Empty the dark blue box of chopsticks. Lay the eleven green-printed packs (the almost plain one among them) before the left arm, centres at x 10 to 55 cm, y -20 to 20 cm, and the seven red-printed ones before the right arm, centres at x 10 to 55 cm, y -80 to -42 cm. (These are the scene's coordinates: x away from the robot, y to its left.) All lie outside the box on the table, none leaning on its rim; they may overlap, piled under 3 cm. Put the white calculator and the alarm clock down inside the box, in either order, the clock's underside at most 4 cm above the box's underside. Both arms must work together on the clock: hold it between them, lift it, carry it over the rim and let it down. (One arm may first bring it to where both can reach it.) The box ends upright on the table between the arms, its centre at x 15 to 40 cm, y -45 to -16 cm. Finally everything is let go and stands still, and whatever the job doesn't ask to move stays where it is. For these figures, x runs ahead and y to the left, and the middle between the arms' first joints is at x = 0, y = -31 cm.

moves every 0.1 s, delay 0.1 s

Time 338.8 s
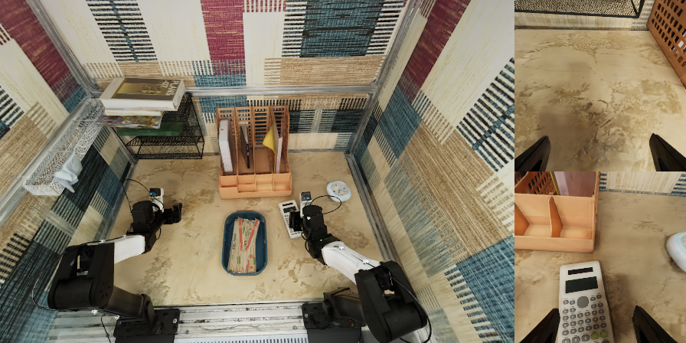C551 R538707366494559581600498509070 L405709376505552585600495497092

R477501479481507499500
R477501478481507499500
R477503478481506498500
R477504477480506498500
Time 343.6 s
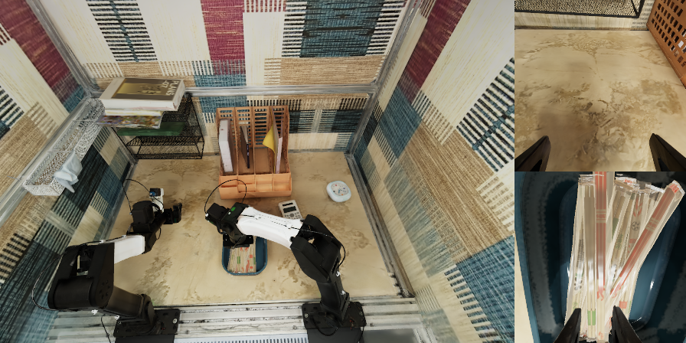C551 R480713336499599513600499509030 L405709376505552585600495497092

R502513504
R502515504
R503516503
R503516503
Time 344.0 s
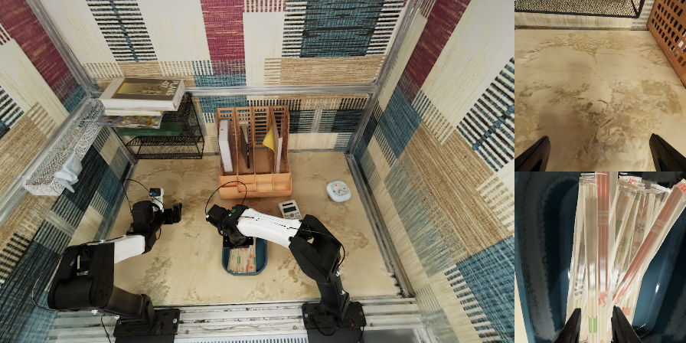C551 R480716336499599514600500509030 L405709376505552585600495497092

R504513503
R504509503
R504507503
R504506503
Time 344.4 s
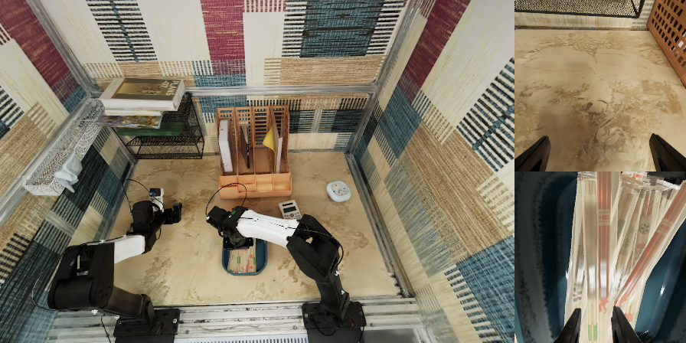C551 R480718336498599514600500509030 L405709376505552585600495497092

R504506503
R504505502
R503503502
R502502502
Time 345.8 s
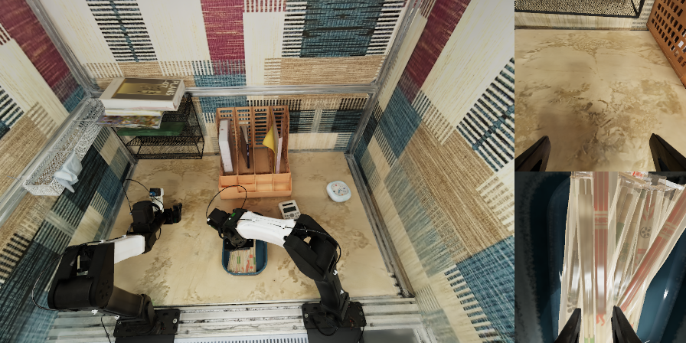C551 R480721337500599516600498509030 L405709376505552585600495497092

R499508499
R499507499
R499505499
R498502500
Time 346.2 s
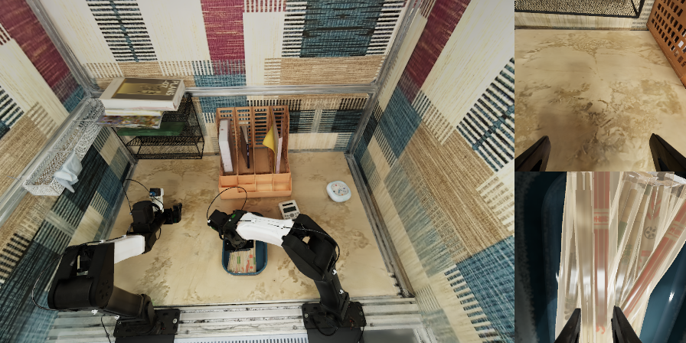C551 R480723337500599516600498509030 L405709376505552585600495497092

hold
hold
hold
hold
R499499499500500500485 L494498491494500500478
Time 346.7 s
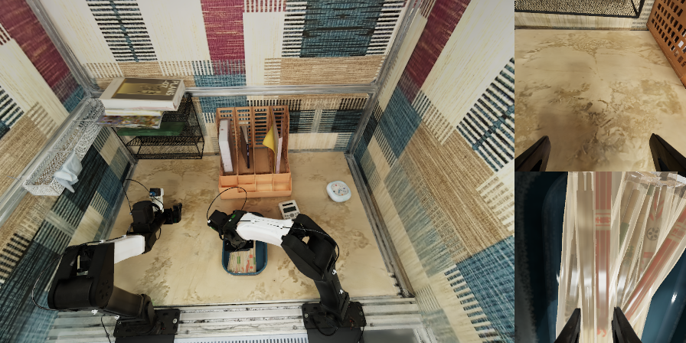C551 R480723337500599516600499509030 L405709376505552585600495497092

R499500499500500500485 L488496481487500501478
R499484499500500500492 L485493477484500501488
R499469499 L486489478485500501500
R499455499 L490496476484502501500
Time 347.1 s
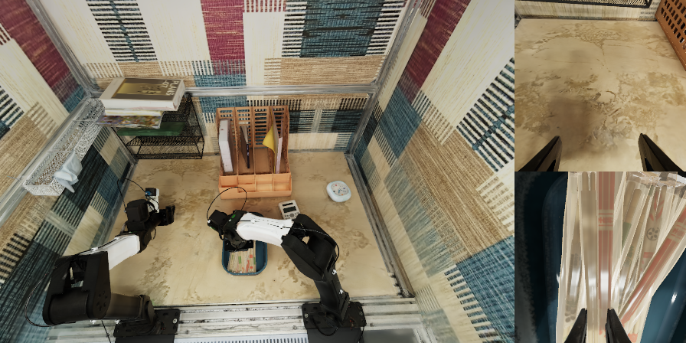C551 R480723337500599516600498509019 L401707372503559581600495500071

R499457499 L495505478485502500500
R496454496501500501507 L494504475483502500500
R494449492 L492499474483502500500
R492449493 L490494477485502501500
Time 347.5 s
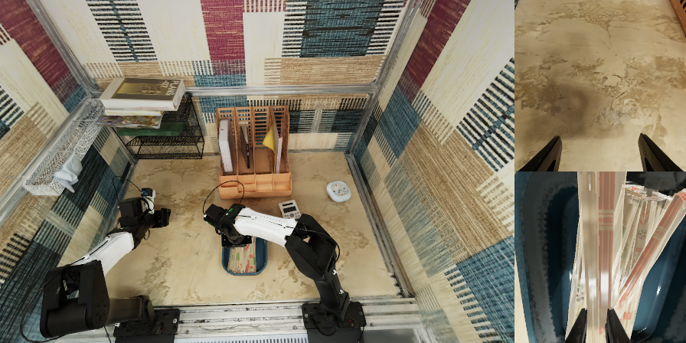C551 R478712337501599515599497510019 L397707366502572570600496501071

R485459489 L488491473484502501500
R483471485 L489494468480502500500
R477481482 L487494463477502500500
R473489482498502498500 L486494461476502500500
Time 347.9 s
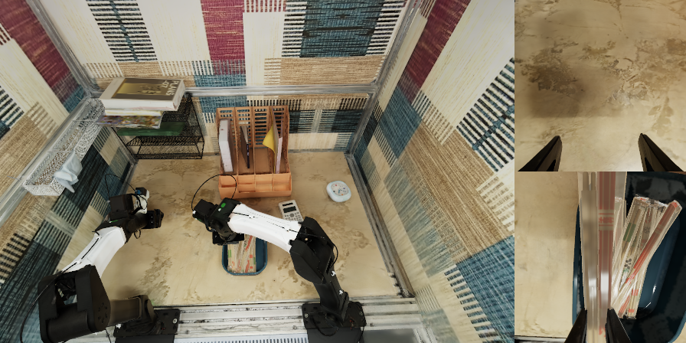C551 R471702335497598517599501512019 L393705361500580560600497503071

R473495482498503497500 L487495458475502500500
R473496483499504497500 L487498455474502500500
R473497483499505498500 L487501454472502500500
R474499483499505498500 L486502453471501500500
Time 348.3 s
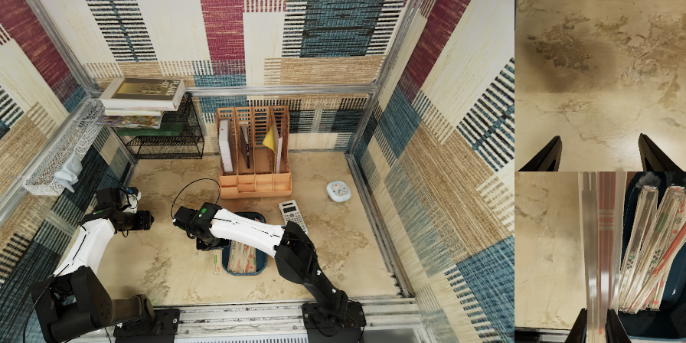C551 R459702330498599517599500512019 L387700353500589545600499503071

R475502483499506498500 L486500453471501500500
R475504484500506498500 L486498452472501500500
R476508484500506500500 L492499462478502499500
R477510484501505501500 L498500471484502499500
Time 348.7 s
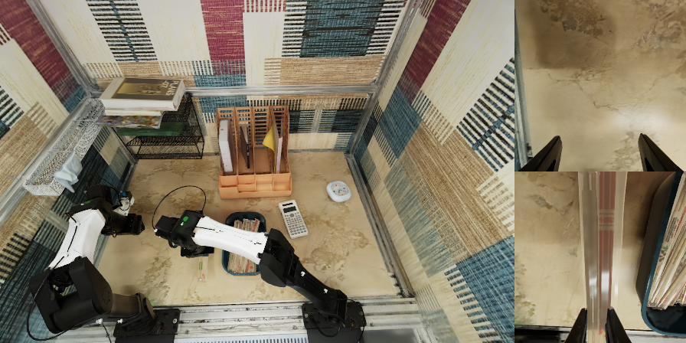C551 R448704325498599517600501509019 L381699343498597524600501504071

R480515486501505501500 L503501480490502498500
R479518489501505501500 L503500486493501498500
R483524492500504500500 L502499490495501499500
R486528494500503498500 L501499491495500499500
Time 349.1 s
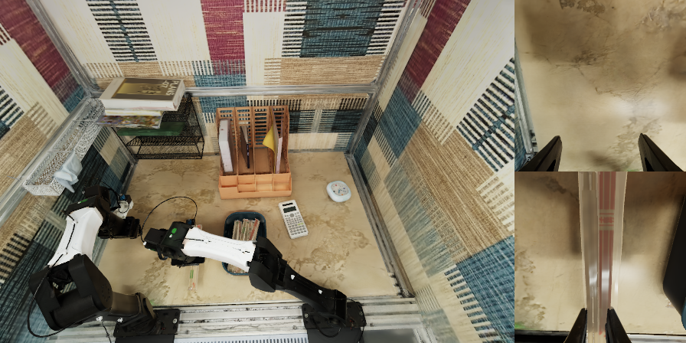C551 R441711320498599517600501507019 L381700339499599517600500503071

R492528497500503498500 L501499493496500499500
R493524498 L500500495
R496519499500502500500 L500501497
R496511500
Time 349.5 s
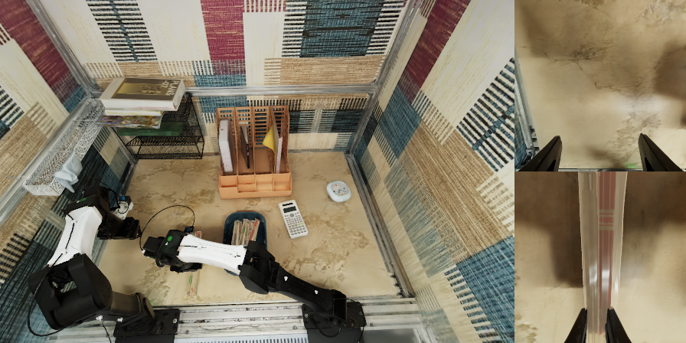C551 R439721319502599516600497505019 L381700337500599513600500503071

R496510500
R498511499
R499513499
R499511498
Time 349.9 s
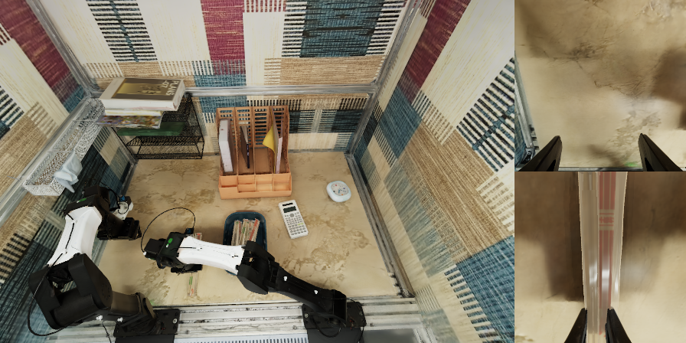C551 R438725319502599516600498505019 L381700337500599513600499503071

R498509499
R499509499
R499509499
R499506499
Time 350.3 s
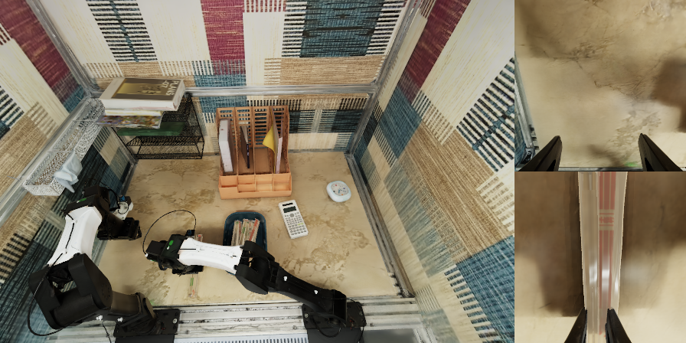C551 R438728319501599516600498505019 L381700337500599513600499503071

R499503499
hold
hold
hold
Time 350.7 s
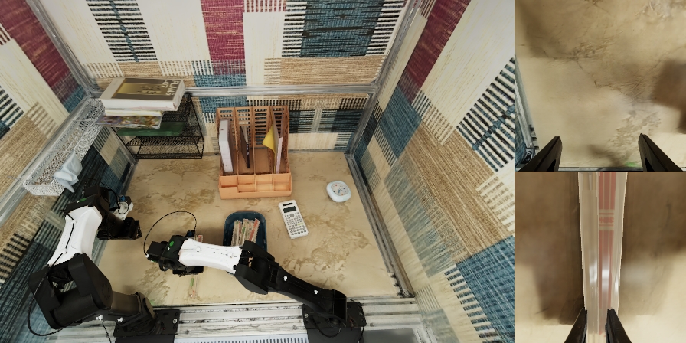C551 R438729319501599516600498505019 L381700337500599513600499503071

hold
hold
hold
hold
hold
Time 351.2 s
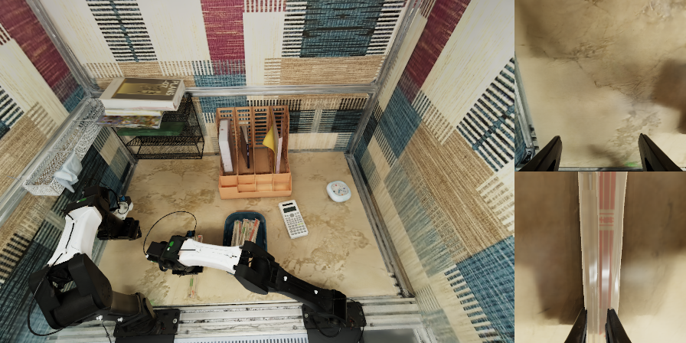C551 R437729319501599516600499504019 L381700337500599513600499503071

R501500499500500499514
R501500500500500499507
hold
hold
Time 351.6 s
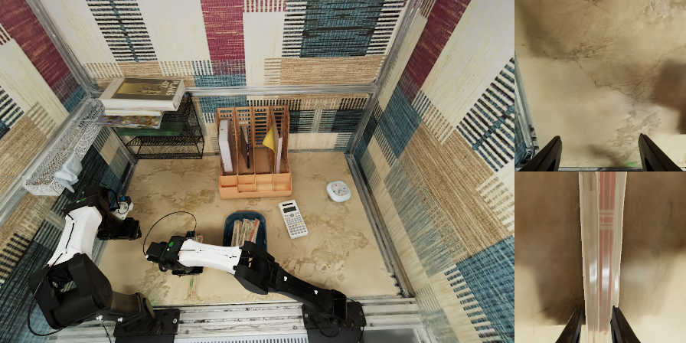C551 R437729318501599516600499504027 L381700337500599513600499503071

hold
hold
hold
R501492500
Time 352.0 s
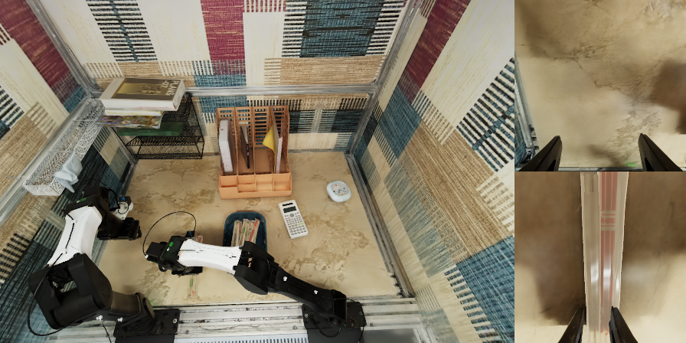C551 R437729319501599516600499504026 L381700337500599513600499503071

R501484499
R501486499
R502491499
R504498499500500498481
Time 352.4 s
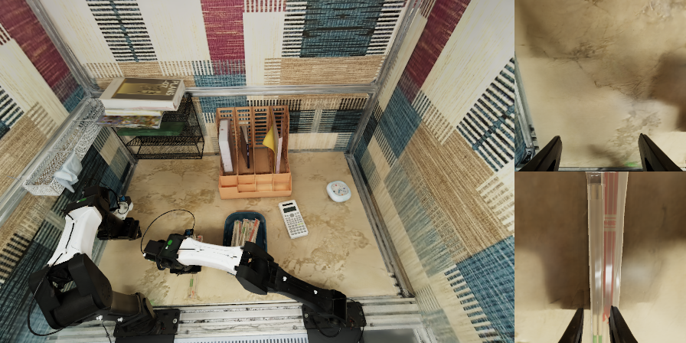C551 R437726319500599517600499504026 L381700337500599513600499503071

R503500499500500499481
R501500499500500500491
hold
hold
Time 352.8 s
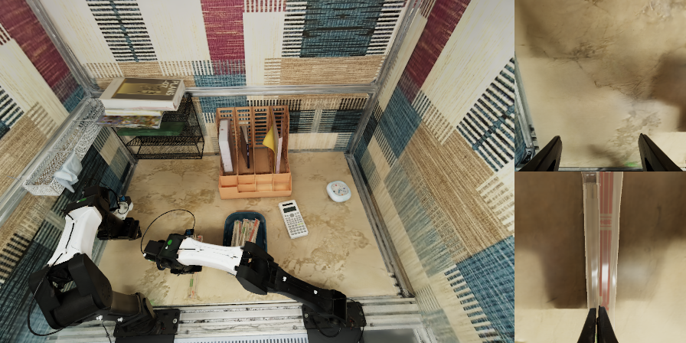C551 R437725319501599517600498504003 L381700337500599513600499503071

hold
R502501498
R502501498
R501501499
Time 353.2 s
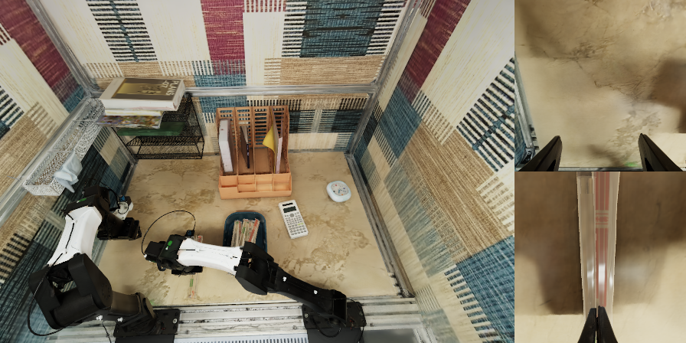C551 R438727318503599516600496504003 L381700337500599513600499503071

R498499500
R498501500
R498503500
R499506500
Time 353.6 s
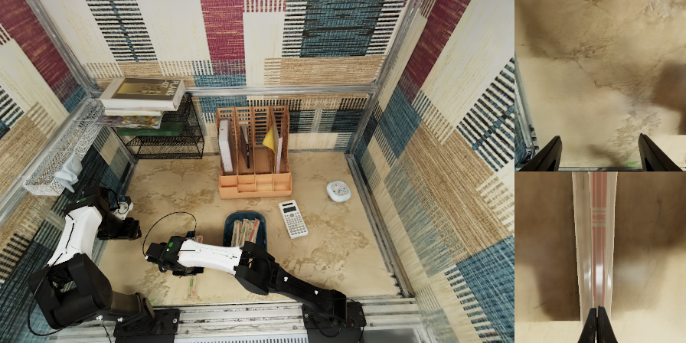C551 R439728318502599517600497504003 L381700337500599513600499503071

R499508500
R499508500
R499508500
R499508500
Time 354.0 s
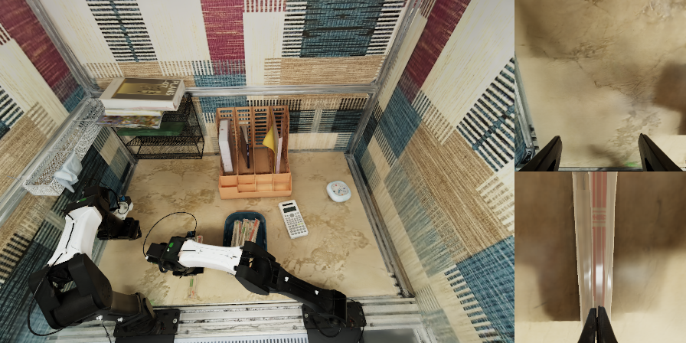C551 R439728318502598517600497504003 L381700337500599513600499503071

R499508500
R499508500
R499508500
R499508500
R499508500
R499508500499500500505
R499508500499500500505
R499508500499500500507
R499509500499500501505
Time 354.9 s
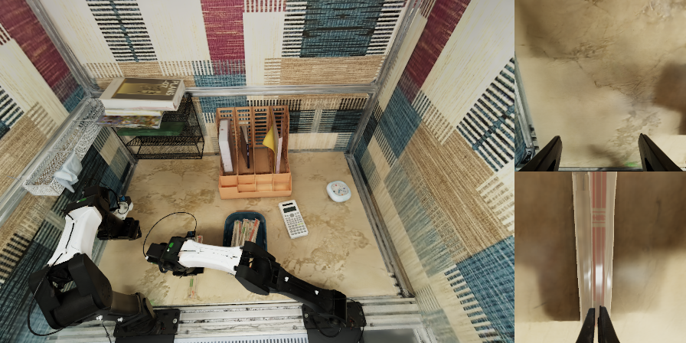C551 R439728318502598518600497504006 L381700337500599513600499503071

R498509499499500501507
R498509499499500501505
R498509499499500501508
R498506499499500501505
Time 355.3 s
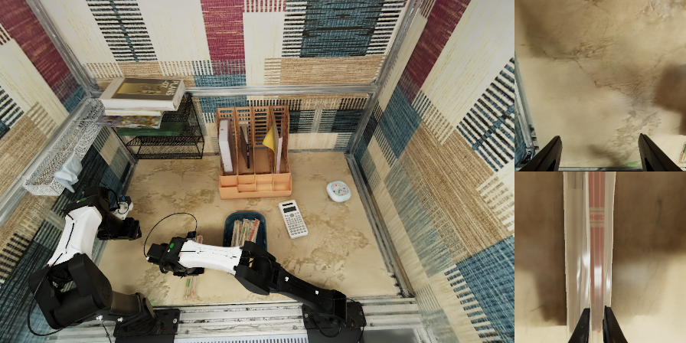C551 R439729318502598518600497504017 L381700337500599513600499503071

R498505499498500501508
R497506499498500501506
R497506499498500501508
R498506499498500501505
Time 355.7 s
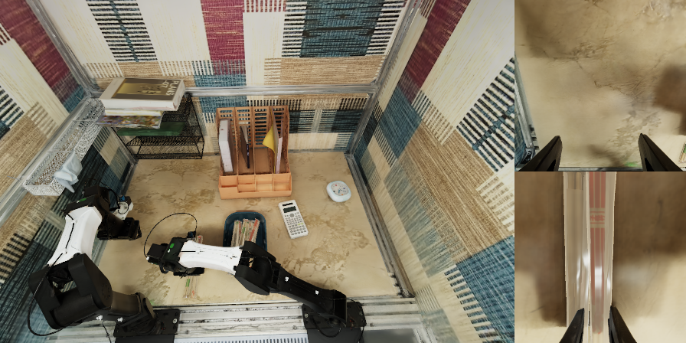C551 R439729318502598518600498504027 L381700337500599513600499503071

R499506499
R499506499
R499506499
R499506499
R499489499
R499472499
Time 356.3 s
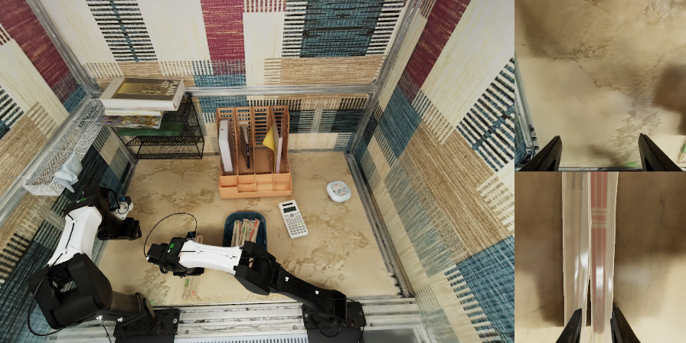C551 R439729318501598518600498504029 L381700337500599513600499503071

R499473499
R502478499
R510491498499500497491
R513496498499500497491
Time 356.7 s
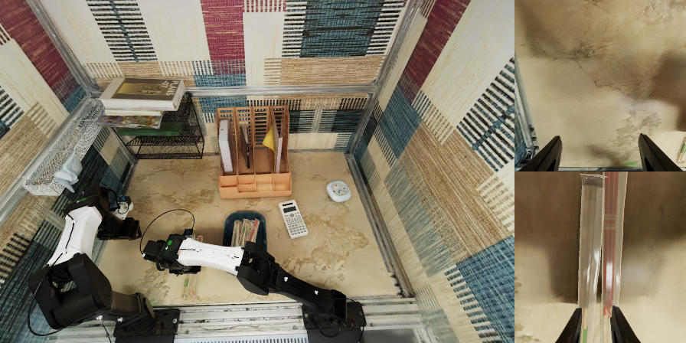C551 R436724318499598518600500504027 L381700337500599513600499503071

R513497499499500498495
R511492500
R502480503501500505500
R500500500500500500500
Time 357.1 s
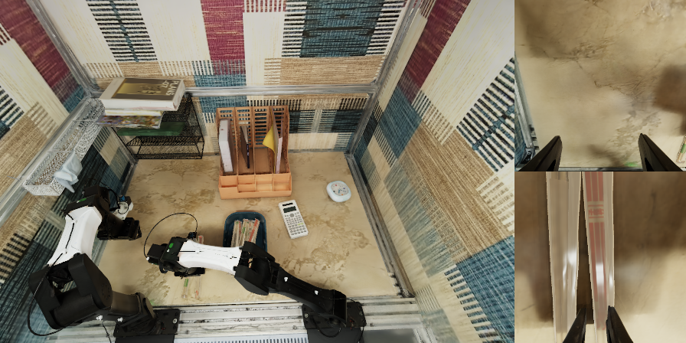C551 R441729317505599516600494504021 L381700337500599513600499503071

R500500500
R497499501
hold
R502499500
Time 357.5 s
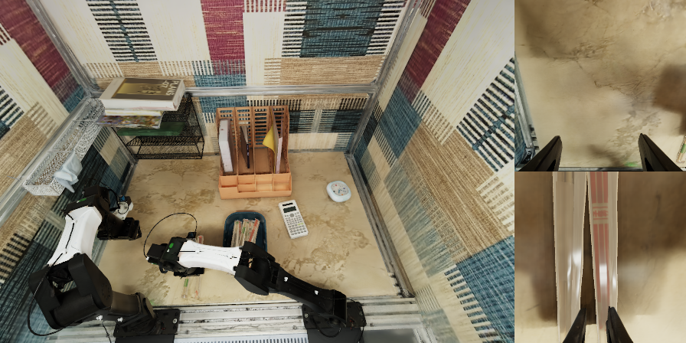C551 R440729317504599516600495504021 L381700337500599513600499503071

R503499500
R503499500
R503499500500500499479
R503499500500500500479
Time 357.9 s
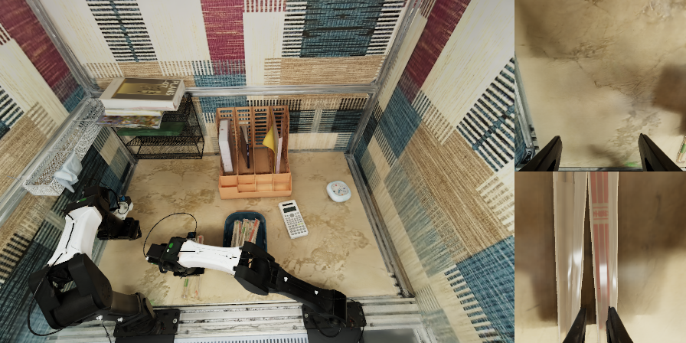C551 R440729317504599516600495504014 L381700337500599513600499503071

R502499500500500500492
R502499500500500500492
R502499500500500500492
R502496500
R502492499
R502489500
R502486500
R502483500
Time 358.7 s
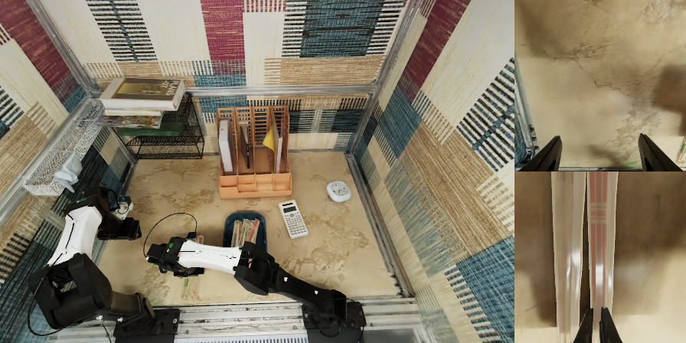C551 R440729317505599516600494504008 L381700337500599513600499503071

R499480500
R496481501
R496485501
R497490501
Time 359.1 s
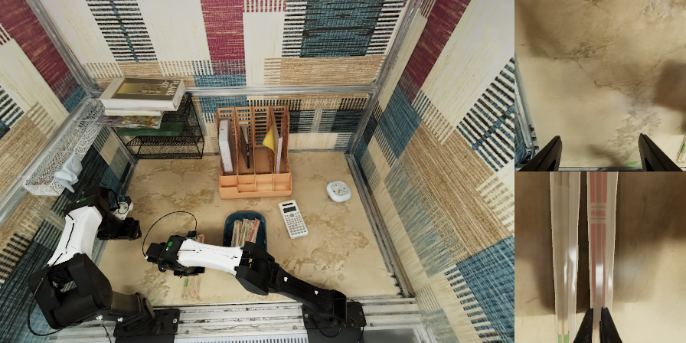C551 R441726317506599516600493504008 L381700337500599513600499503071

R498492500
R497492500
R497492501
R497492501
R496492501
R497492501
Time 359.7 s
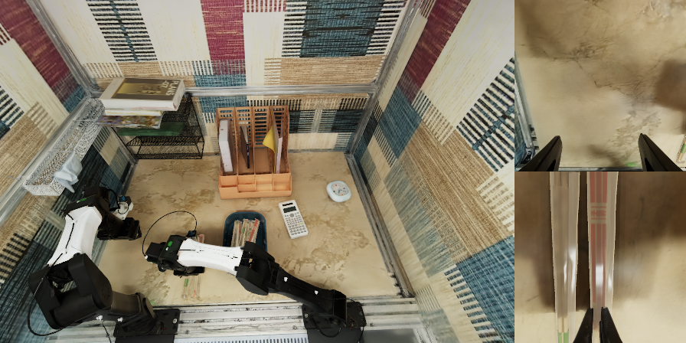C551 R441725317506599516600493504008 L381700337500599513600499503071

R497494500
R499497500
R499497500
R499497500
R499497500
R499497500
R499497500
R499497500
R499497500
R499497500
R499497500
R499497500
R499497500
R499497500
hold
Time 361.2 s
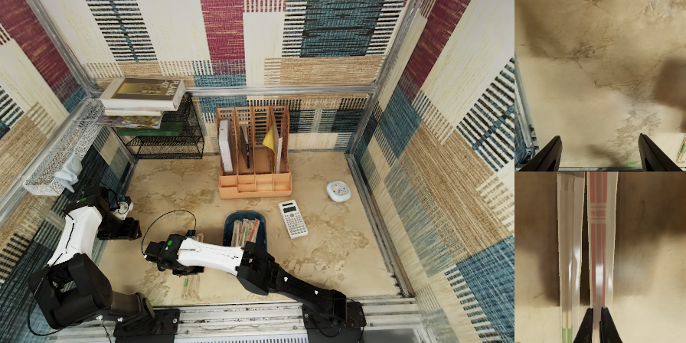C551 R440724317505599516600494504008 L381700337500599513600499503071

hold
hold
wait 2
R501486500501500502492 L508500500
R501471500501500505492 L516500501
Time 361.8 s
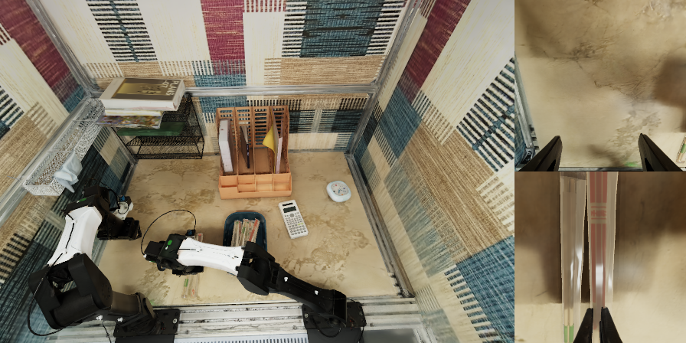C551 R440724317504599516600495504008 L381700337500599513600499503071

R501458500502500508492 L522500501
R502467499502500506492 L518498502
R507471499501500504492 L518495501502498501500
R512478499501500503492 L521494502503498501500
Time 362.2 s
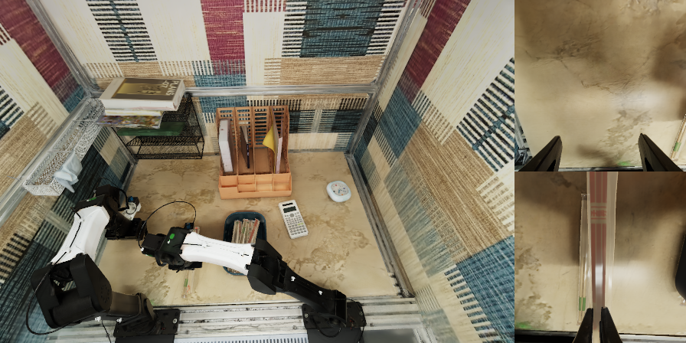C551 R439709318494598519600505504008 L387701337501599510600499501071

R514483499501500501492 L521494502503498501500
R521485501 L527495502503498501500
R524489503 L530495502502497501500
R533497505 L534495502502497501500
